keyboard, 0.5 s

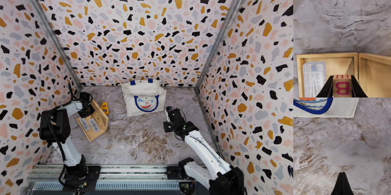R 155 731 399, -12 82 56, 98 0 21, 0. L -444 836 542, -26 92 30, 76 0 66, 27. Camera 884, 1 76 65, 100 -2 0

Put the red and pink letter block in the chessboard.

R> a122 f14 w42 i2 q29 j5 L> a1 f25 s2 x7
